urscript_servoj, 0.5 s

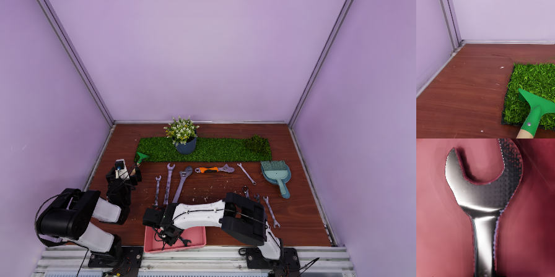R joints 78 116 80 -46 2 21, 85 87 22, 6 10 -99, 84 -54 0, 14. L joints -6 90 8 74 -22 4, 344 335 115, 95 28 -14, 27 -96 -12, 93. Camera -132 -65 886, 65 1 -76, 1 -100 -1
servoj([1.3635, 2.0263, 1.3927, -0.8024, 0.0309, 0.3739]) # right
rq_move(217) # right
servoj([-0.0970, 1.5689, 0.1373, 1.2899, -0.3773, 0.0746]) # left
rq_move(0) # left

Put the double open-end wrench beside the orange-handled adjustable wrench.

servoj([1.3632, 2.0072, 1.4594, -0.8956, 0.0319, 0.3741]) # right
rq_move(255) # right
